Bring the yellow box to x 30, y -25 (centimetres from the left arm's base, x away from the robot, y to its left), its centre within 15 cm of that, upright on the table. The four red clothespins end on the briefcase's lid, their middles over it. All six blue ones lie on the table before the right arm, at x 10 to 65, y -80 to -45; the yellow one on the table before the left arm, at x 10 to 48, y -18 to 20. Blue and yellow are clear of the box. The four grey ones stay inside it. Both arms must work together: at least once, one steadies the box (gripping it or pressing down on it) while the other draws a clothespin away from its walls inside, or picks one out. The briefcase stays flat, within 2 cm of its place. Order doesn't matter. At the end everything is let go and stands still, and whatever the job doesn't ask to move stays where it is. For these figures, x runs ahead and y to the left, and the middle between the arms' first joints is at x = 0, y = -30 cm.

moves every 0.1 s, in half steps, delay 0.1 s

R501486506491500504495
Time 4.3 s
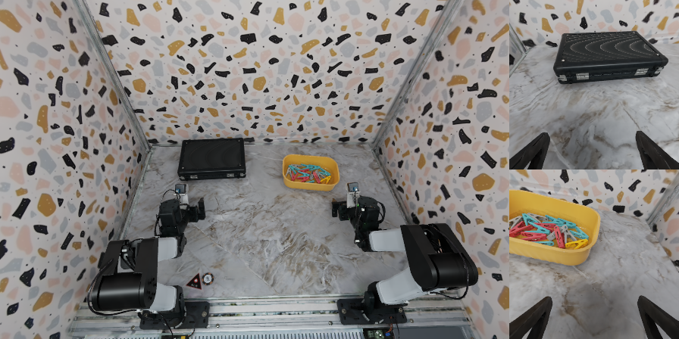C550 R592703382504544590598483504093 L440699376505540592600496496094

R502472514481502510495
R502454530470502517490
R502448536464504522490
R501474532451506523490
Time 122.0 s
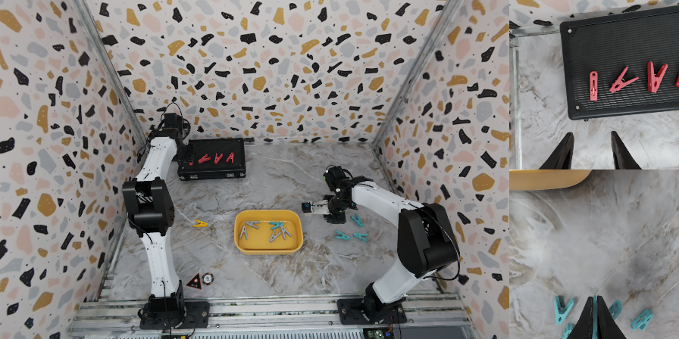C550 R573709362495599512506488599004 L431684416498588547600503499041

R520488516515500511500
R521492513513502510500
R520490511512502508500
R515488511512502508500
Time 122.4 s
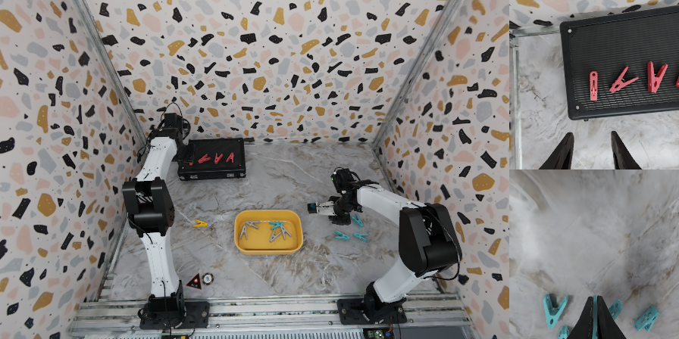C550 R577712364494599514507486599004 L431684416498588547600503499041

R510488509510500509500
R509488507508500508500
R508488508508500508500
R507490506508502508500
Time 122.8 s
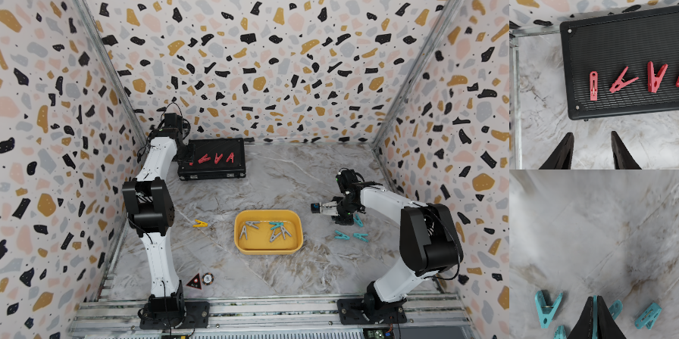C550 R580713365493598516508484598004 L431684416498588547600503499041

R507494501505502507500
R504492500505502507500
R498490501505500507500
R496488500505500507500
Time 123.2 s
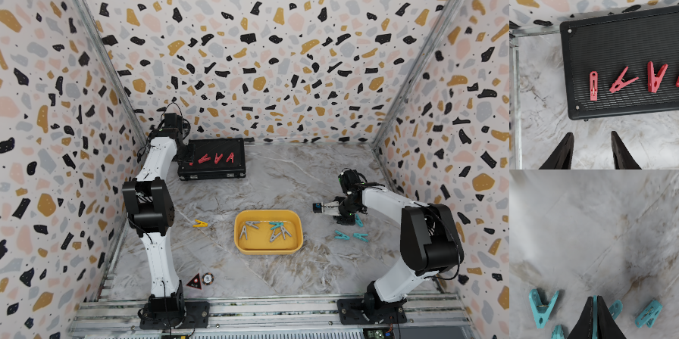C550 R582713365494598517509483598004 L431684416498588547600503499041

R496488500505500507500
R495488498503500507500
R495488498503500507500
R496486500504500505500
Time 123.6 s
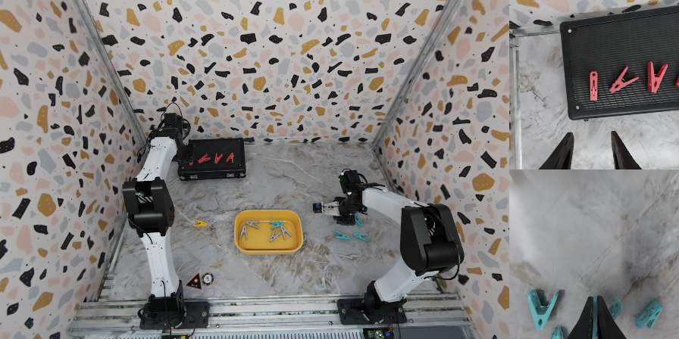C550 R581714365492598517509484598004 L431684416498588547600503499041

R498486501
R499486503
R499488503
R501494502
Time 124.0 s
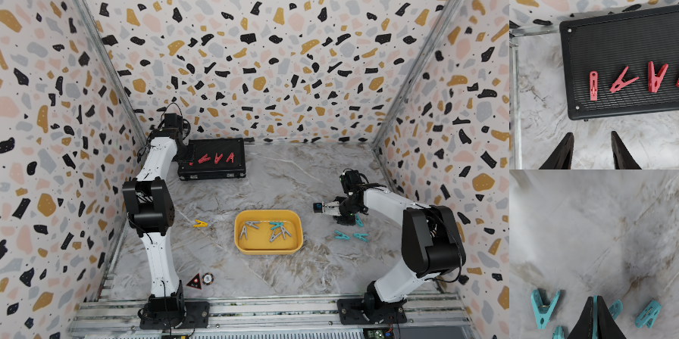C550 R581712365491598519510482598004 L431685416498588547600503499041

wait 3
R500510500
R500520500
R500532500
R500542500
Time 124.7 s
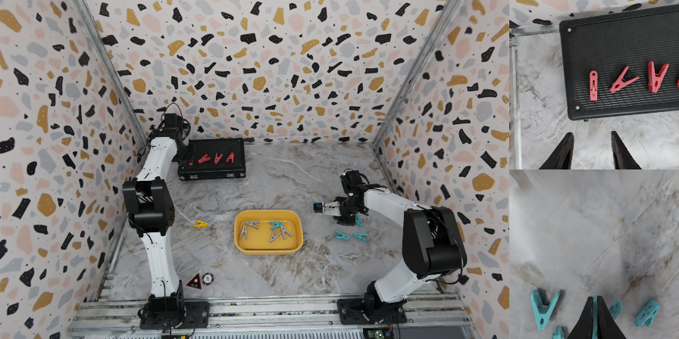C550 R581713365491598519510482598004 L431685416498588547600503499041

R499542503
R500540504
R501530506498500501514
R500520504498500501514
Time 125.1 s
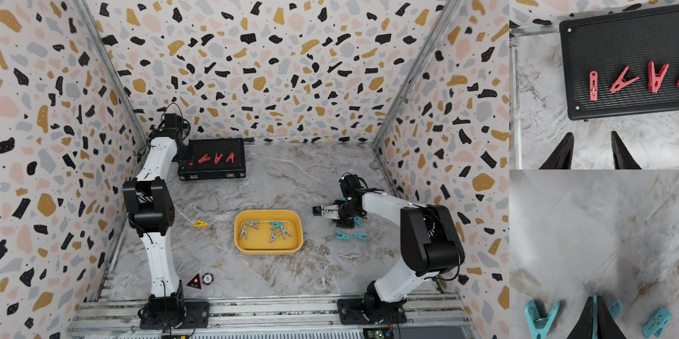C550 R581718365491598520510481598012 L431685416498588547600503499041

R499516503498500501510
R498514501
R499516498
R499516498
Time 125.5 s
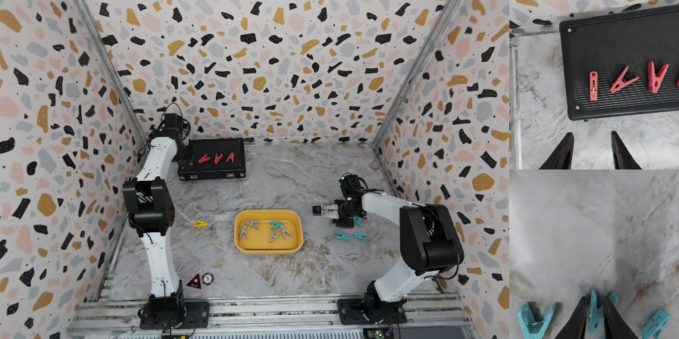C550 R581718365490597521510480598017 L431685416498588547600503499041

R499494498
R499470498
R484428498497496499500
R468390501499494498500
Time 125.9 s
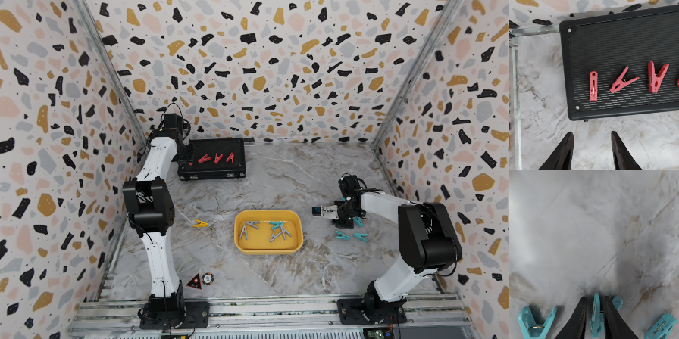C550 R581718364491598517510484598017 L431685416498588547600503499041

R437368501502488495500
R410370488499482492500
R408410472492484491500
R421446466488490488500
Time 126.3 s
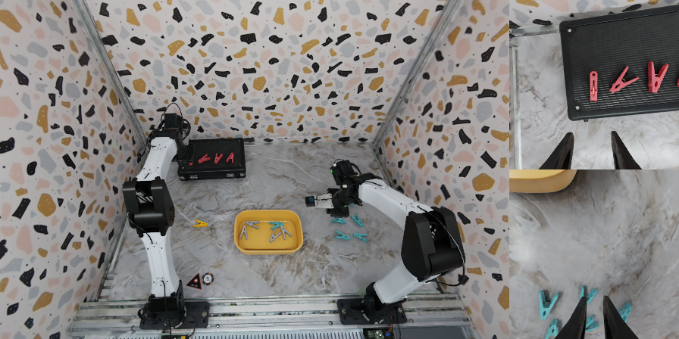C550 R566698367488597520497480598017 L431685416498588547600503499041

R433472465487496486500
R458486477490500487500
R453492485493500488500
R443492489495500489500
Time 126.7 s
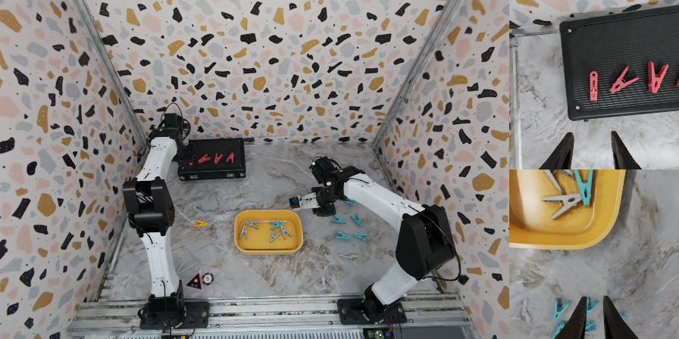C550 R554696362491599513490486599017 L431685416498588547600503499041

R425490493498496490500
R439490494499496492500
R443490494499498492500
R440490493498498490500
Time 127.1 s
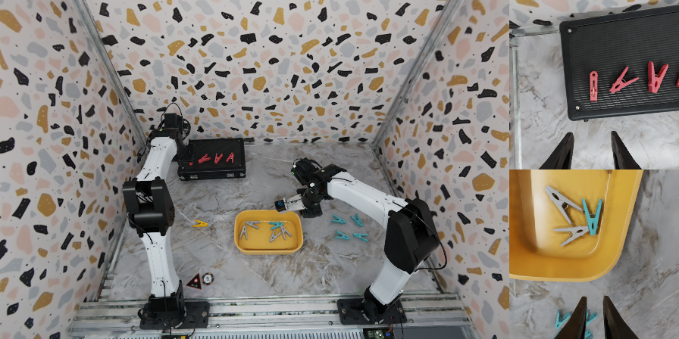C550 R542696361492599510484488598017 L431685416498588547600503499041

R426490495498496490500
R440492491499496492500
R443496489499498492500
R446500490499498492500
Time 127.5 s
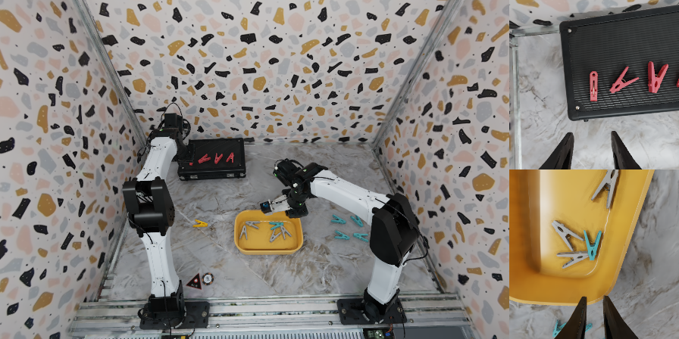C550 R531696359493599508479490597017 L431685416498588547600503499041

R437500494501498491500
R445502493501498491500
R460506493501500493500
R474508496501502493500
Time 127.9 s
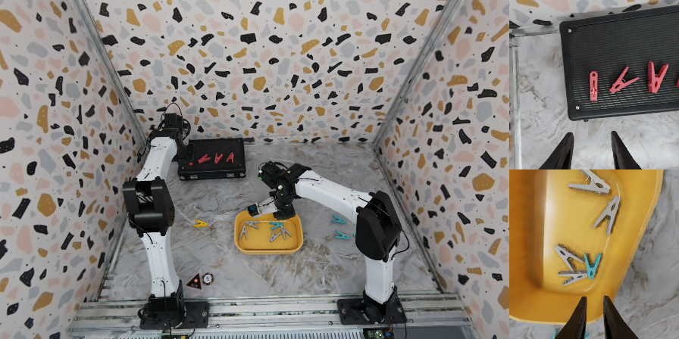C550 R521698358494600507475492597017 L431685416498588547600503499041

R478508499501504493500
R476508499502504495500
R478506500503502497500
R483502501503502497500
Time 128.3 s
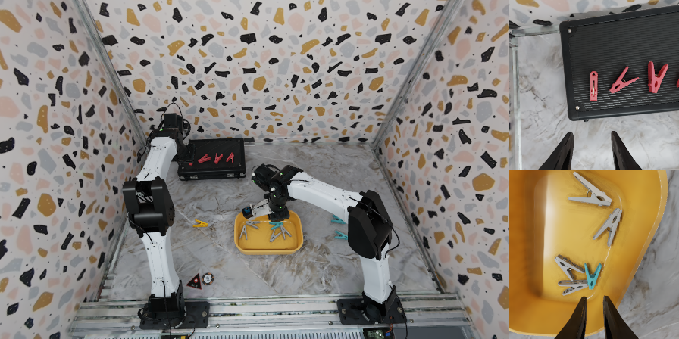C550 R518700358495600506475493597017 L431685416498588547600503499041

R482500503505502496500
R478500505506502498500
R479504502505502496500
R486502502505502496500
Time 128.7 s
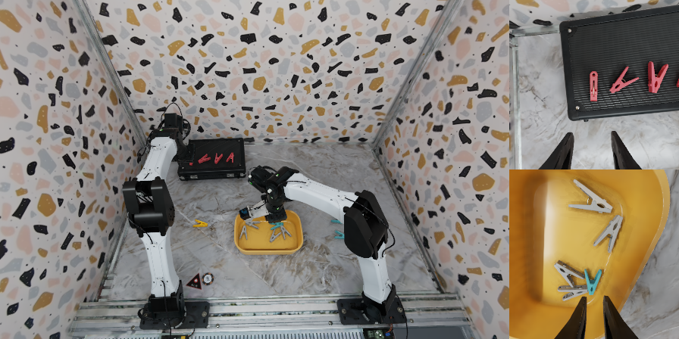C550 R516702357496600506475494597017 L431685416498588547600503499041

R489498505506504498500
R493494505506504498500
R494492507506502498500
R494492507506502498500
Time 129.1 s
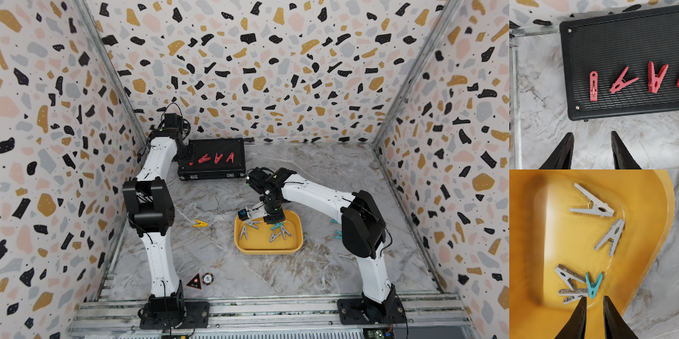C550 R515702357496600505475494597017 L431685416498588547600503499041

R494492507506502498500
R495494504
hold
R504502498
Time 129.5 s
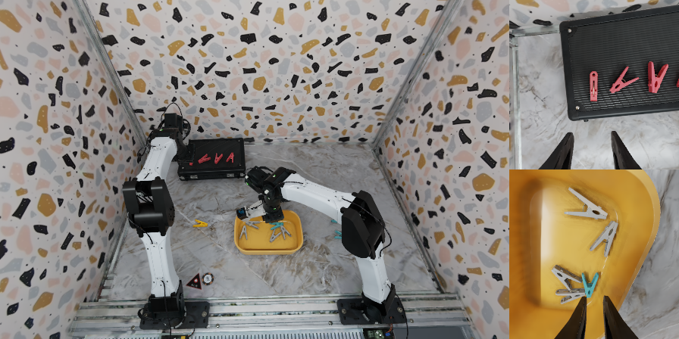C550 R514701358496600508476491597017 L431685416498588547600503499041

R504502498
hold
hold
hold
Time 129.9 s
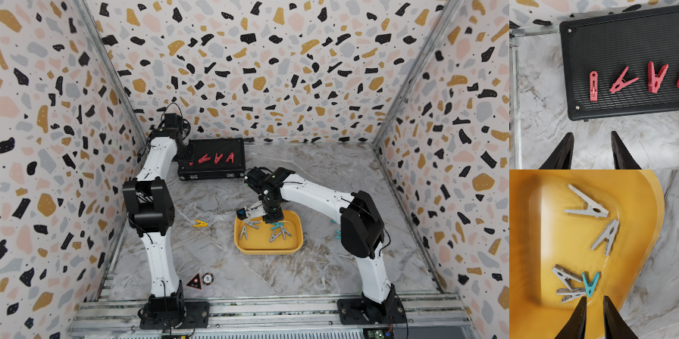C550 R515701358497600508476492597017 L431685416498588547600503499041

hold
R504504494497494499500
R508508488494488496500
R511510485491484495500
R512512482491480493500
R511526485488484492500
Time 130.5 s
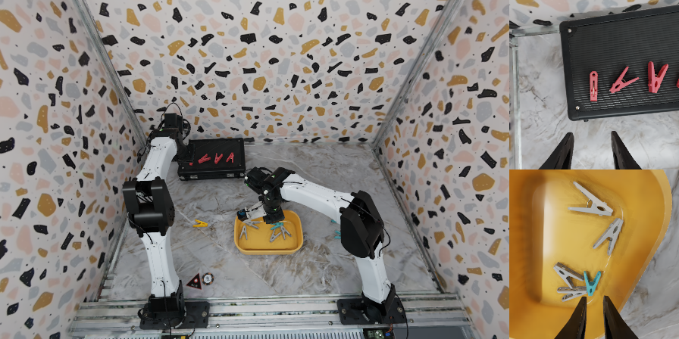C550 R516702357500600506471494596017 L431685416498588547600503499041

R508540488487488490500
R506558489486492488500
R505564491487494490500
R502544495491496493500
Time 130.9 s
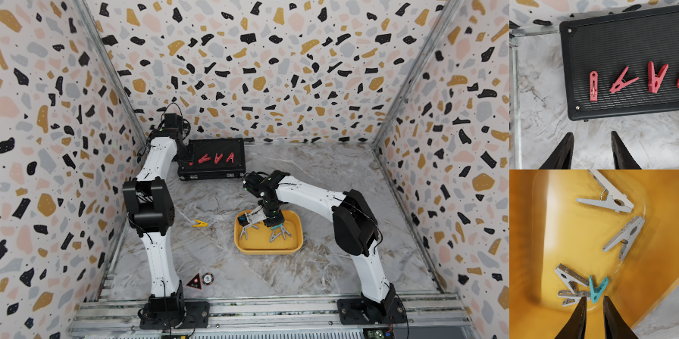C550 R517710356506600500469501595017 L431685416498588547600503499041

R500536496494496496500
R499532498495496498500
R498534501497496497500
R499538498497496497500
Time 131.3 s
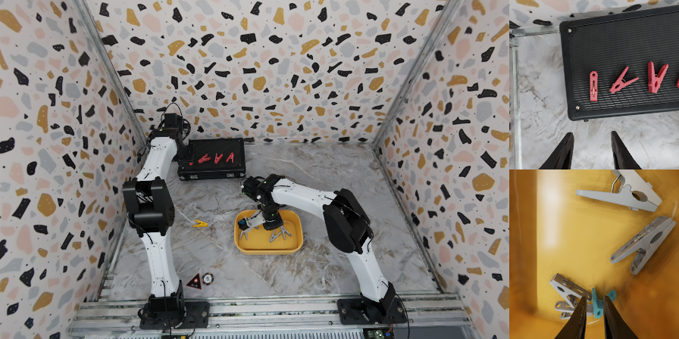C550 R517715356509600498469505595017 L431685416498588547600503499041

R499528498
R500518500
R501512497
R506512498498496496500
